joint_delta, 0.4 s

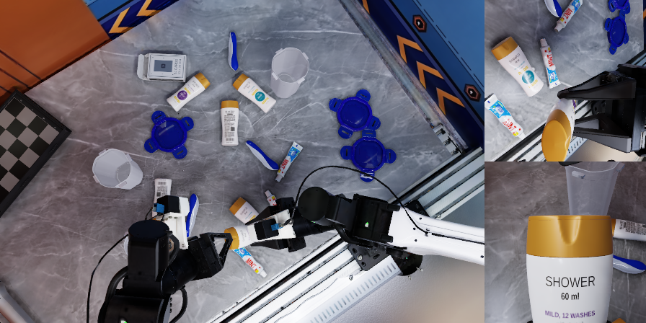R joints 41 58 27 -1 -26 -12, 184 -45 152, 28 83 -48, 94 -34 -4, 36. L joints -39 83 78 -56 32 -33, 212 23 231, -2 -66 -75, -24 -72 65, 46. Camera 216 -34 1023, 12 -8 -99, -56 -83 0

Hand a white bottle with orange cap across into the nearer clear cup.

R502480492540496503464 L498501499509518498499
